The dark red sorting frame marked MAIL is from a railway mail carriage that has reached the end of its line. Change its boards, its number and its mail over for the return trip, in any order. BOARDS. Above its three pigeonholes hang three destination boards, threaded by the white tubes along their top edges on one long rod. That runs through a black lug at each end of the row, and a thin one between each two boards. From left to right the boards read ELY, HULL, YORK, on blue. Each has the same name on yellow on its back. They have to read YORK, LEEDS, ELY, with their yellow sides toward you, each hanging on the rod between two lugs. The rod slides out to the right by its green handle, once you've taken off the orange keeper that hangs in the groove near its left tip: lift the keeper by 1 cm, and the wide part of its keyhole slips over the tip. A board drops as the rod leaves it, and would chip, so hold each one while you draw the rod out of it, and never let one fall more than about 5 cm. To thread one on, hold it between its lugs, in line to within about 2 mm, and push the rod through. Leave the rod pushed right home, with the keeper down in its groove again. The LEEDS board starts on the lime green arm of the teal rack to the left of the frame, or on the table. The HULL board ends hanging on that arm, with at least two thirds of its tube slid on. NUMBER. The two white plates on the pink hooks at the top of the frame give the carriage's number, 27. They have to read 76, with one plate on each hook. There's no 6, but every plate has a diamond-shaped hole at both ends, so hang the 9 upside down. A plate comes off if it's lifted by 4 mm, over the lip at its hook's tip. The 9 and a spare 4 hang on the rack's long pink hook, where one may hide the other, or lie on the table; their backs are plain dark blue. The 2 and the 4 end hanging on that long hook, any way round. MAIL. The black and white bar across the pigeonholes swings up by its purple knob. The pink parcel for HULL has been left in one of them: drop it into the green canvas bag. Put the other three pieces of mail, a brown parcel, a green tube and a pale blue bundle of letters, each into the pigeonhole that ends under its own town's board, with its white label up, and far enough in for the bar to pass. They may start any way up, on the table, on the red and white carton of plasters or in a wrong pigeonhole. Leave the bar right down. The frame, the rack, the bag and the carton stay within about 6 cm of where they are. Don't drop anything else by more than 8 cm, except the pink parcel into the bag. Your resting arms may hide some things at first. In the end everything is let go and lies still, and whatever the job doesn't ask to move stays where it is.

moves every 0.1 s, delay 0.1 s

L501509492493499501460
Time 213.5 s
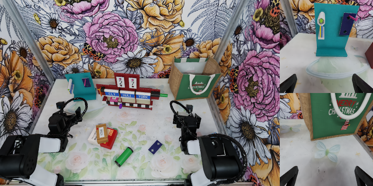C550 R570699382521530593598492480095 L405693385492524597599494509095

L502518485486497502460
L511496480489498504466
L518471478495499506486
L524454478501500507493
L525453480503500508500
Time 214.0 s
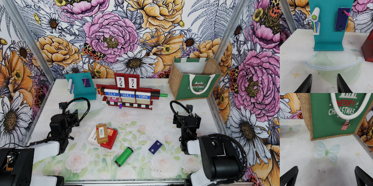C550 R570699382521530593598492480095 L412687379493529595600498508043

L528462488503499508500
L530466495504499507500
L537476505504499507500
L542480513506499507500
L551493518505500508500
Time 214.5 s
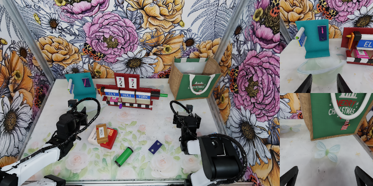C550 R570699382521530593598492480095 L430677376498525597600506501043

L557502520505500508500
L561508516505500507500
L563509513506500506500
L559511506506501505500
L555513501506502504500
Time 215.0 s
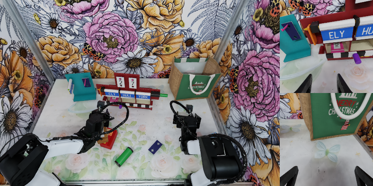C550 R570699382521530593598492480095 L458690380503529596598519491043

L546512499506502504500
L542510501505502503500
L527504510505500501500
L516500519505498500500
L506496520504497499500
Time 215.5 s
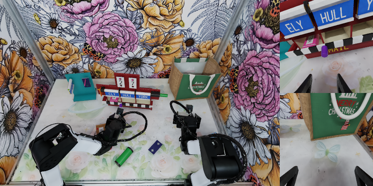C550 R570699382521530593598492480095 L474699379508529595595526485043

L500495519504497499500
L497492514504497499500
L498492511503498499500
L500492508503498499500
L500493507503499499500
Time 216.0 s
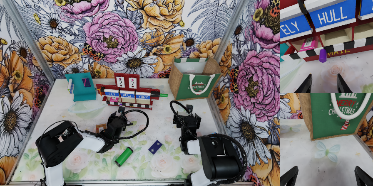C550 R570699382521530593598492480095 L475700382506527596596526486043

L499494507
L499494507
L500495506
L500495504
L500498501
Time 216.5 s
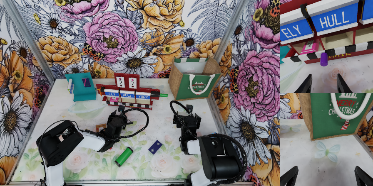C550 R570699382521530593598492480095 L475698384506525597596525488043

hold
hold
hold
hold
L500503510
L501506520
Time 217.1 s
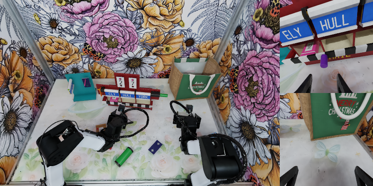C550 R570699382521530593598492480095 L475698385505525597596525488043

L502506526
L504505525
L505503521
L505502519500502499500
L505501512
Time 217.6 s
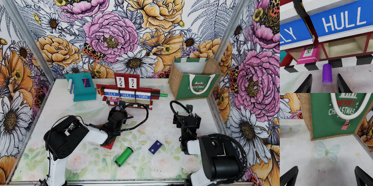C550 R570699382521530593598492480095 L473701394502525597596526491043

L506500506
L506500500
L506501500
L505501499
L505501499
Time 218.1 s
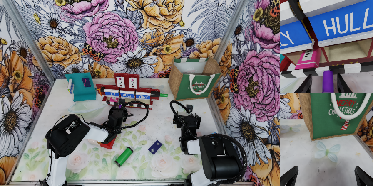C550 R570699382521530593598492480095 L474701397503525597596525491043

L504501499
L504501500
L503501500
hold
L500502499
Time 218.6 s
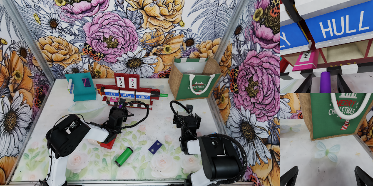C550 R570699382521530593598492480095 L475701397504525597596525489043

L500502499
L500501499
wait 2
L500501499500500501466
L500500499500500500466
L500500499500500500483
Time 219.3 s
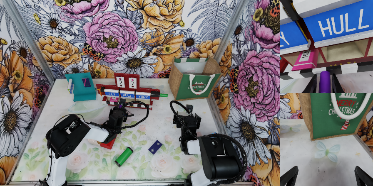C550 R570699382521530593598492480095 L475701397505525597596525488017

L498500500500499500493
L498500500500499500493
L498500500500499500493
hold
hold
L498500500
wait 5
L499490496496500484490
L500481493492501467490
L496472492490501456490
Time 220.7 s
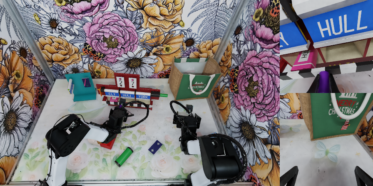C550 R570699382521530593598492480095 L475699397507526596598517489017

L493471491489502452490
L490472492490502454490
L488473492490502455490
L486472493491503454490
L485469494493504453490
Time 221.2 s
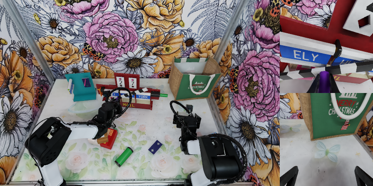C550 R570699382521530593598492480095 L470684397521524595592462489017

L483470497494504453490
L483471500495505454490
L479473500495505455490
L476474500496504454490
L473480501496503458490
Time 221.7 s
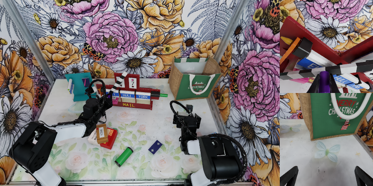C550 R570699382521530593598492480095 L459676398531517593563422493017

L472486501496502463490
L478491501497501473490
L482495500497500480490
L489497500498500488490
L493497499498500492490
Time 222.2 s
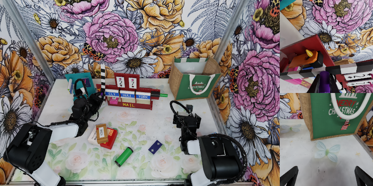C550 R570699382521530593598492480095 L451674399535510593537407496017

L495498499499500494490
L496498499499500495490
L496498499499500495490
L496498499499500495490
L497498499499500496490
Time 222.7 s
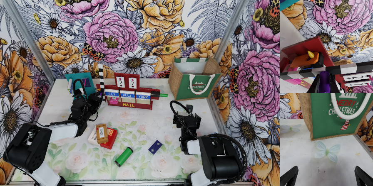C550 R570699382521530593598492480095 L451673399536510593535406496017

L498498499
L499499499
L499499499
L500499499
hold
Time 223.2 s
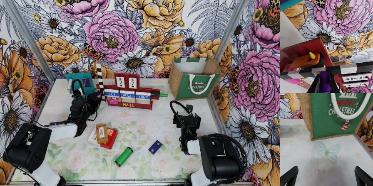C550 R570699382521530593598492480095 L450673399536509593533405497017

hold
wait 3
L500498498500500500526
L500498498500500500526
L501497498501501501519
L502495499503502503500
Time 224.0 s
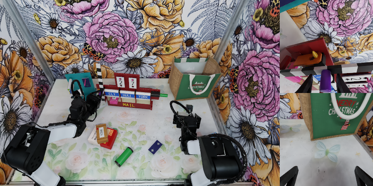C550 R570699382521530593598492480095 L449674399535511593530404500041

L498499490502501504500
L494501481501501504500
L489516470492496504500
L487528464485493505500
L507531457480492504539
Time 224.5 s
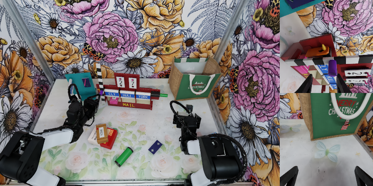C550 R570699382521530593598492480095 L445677391531517593529405508042

L529531452476494504539
L542525446477495506521
L536522443478493509500
L522513441483491514500
L512505440488491518500
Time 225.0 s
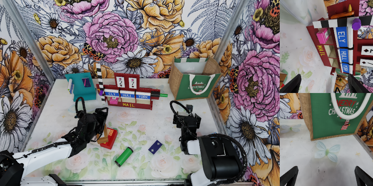C550 R570699382521530593598492480095 L461685365526545585531412537080

L496505442494491525500
L485508445498491531500
L477518454502491542500
L475523462505493549500
L474527474509496556500
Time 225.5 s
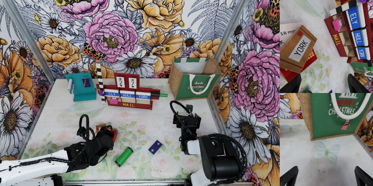C550 R570699382521530593598492480095 L462690341506554584556429542080

L474529481511499559500
L478522487514504559500
L486515491516508558500
L494507494515510549500
L501503496513511542500
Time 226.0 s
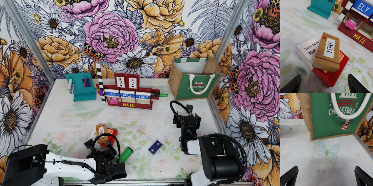C550 R570699382521530593598492480095 L454703334477536590591475533080

L504498497510509530500
L505497498507508524500
L504497500504506517500
L504497500502504514500
L503499500501503513500
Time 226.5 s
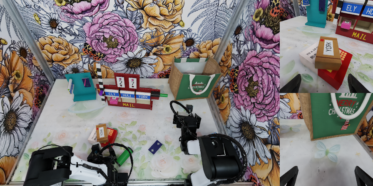C550 R570699382521530593598492480095 L455703334477524594596489526080

L503500500501503513500
L503500500500503512500
L503500499500503512500
L503500499500503510500
L502500499500502508500
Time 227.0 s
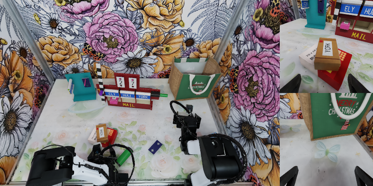C550 R570699382521530593598492480095 L455703334477522595597494525080

L500500500500501505500
hold
hold
hold
hold
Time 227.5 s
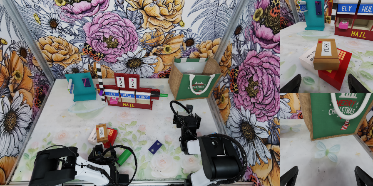C550 R570699382521530593598492480095 L455703333477521595597500523080

L502502508500500497485
L505504516501500495485
L504504520502500494492
L503500522503499494500
L504497520503500494500
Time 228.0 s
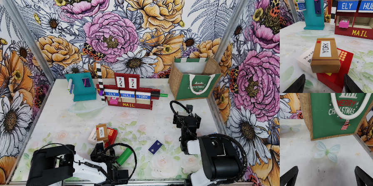C550 R570699382521530593598492480095 L455705338477521595597501524066

L504496519503500494500
L502495518503500494500
L503494518503500493500
L500497515502500496500
L497499513501499498500
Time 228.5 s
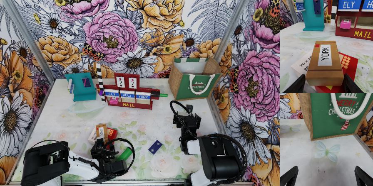C550 R570699382521530593598492480095 L453706343476520595597503524066

L499499509501500497500
L501498506501500496500
L501499504500500495500
L500499503500500494500
L500499503500499494500
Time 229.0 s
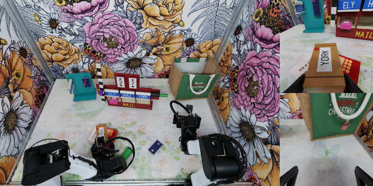C550 R570699382521530593598492480095 L453706345476519595597506524066

L500500503500499494500
L500500502500500494500
L501500502500500495500
L502500501500500496500
L502499501
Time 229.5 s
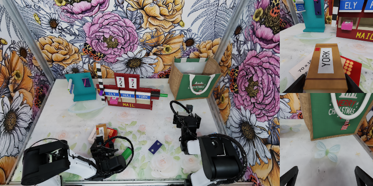C550 R570699382521530593598492480095 L453706345476520595597502525066

L502499500
L502499500
hold
hold
hold
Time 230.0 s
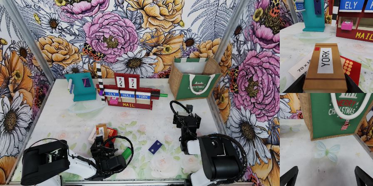C550 R570699382521530593598492480095 L453706345476520595597501525066

L501499500500500500480
L500499500500500500480
L500500500500501500488
L500500500500501500491
L500500500500500500491
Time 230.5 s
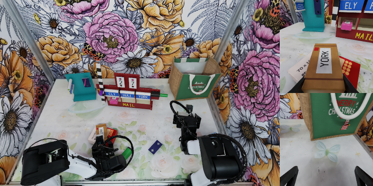C550 R570699382521530593598492480095 L454706346476520595597500524056

L498501499500500501491
L498500499
L498500499
hold
hold
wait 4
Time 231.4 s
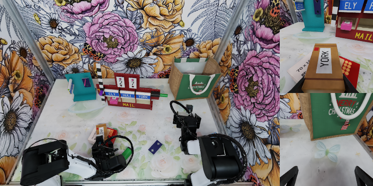C550 R570699382521530593598492480095 L453706346476520595597501524056

R499505495494500500462 L497493498498500506490
R498510490487501499462 L494487497495501512490
R497492487489501499480 L493478498491502510490
R497470489493502500500 L495473499489503506490
R498451488499503500500 L476488496480503507490
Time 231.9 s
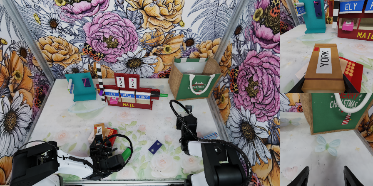C550 R569697378521538590598490481057 L451700345476523594597507523056

R498446486501504501500 L454507493473502510490
R495451485500504501500 L443523490466503512490
R492456487500504501500 L443532486462506511490
R487465497499504502500 L461523491462509506490
R483471505498504502500 L474513496463512501490
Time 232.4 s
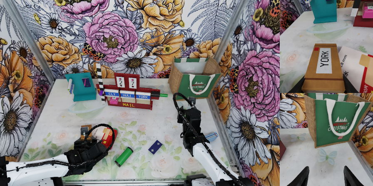C550 R565673376522530593598493479057 L429700343472551581596518522056

R476477515498504503500 L487499503466516498490
R470479521499504503500 L497485510469519493490
R462484525500504503500 L502468516476523489490
R457486526501504503500 L503459519481526486490
R452488525502504502500 L499450519490528486490
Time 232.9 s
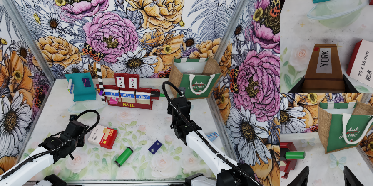C550 R549667385519533592598494482057 L419693348483577561599515509056

R451488524502504502500 L497444520498528486490
R449490520503505502500 L492440518505525488490
R448491518504505503500 L489437518509521490490
R446495512504505503500 L492445515510517493490
R445498509504504502500 L495454513510514495490
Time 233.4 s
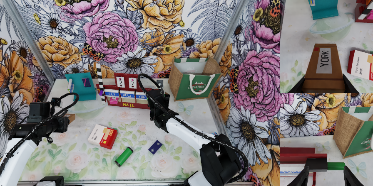C550 R524666394517532593599496484057 L407670354501576565600503495056

R444499505504504502500 L502470510508512497490
R444500502505504502500 L503479509507510497490
R444501499506504504500 L506485509506508498490
R443502496507503505500 L505486510505506498490
R445507496508503505500 L506485511505505498490
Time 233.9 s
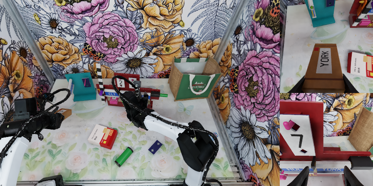C550 R500669395514529595599497486057 L406666354507574566599502488056

R446511496508503506500 L505485511506504498490
R449517498508503506500 L505485511506504498490
R450520500508503506500 L505485511506504498490
R454527500507503505500 L504486511506503498490
R457533500506503505500 L502490509505502499490
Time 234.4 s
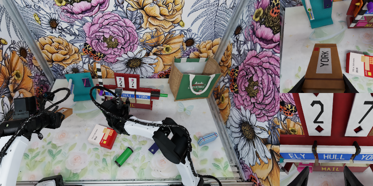C550 R476679393511524596599501489057 L407664355509574567599501486056

R465537498504502503500 L500494505503501500490
R471537497503501501500 L499497503
R477531498503501501500 L499499502
R479525499503500501500 L499500501
R487517508503501502500
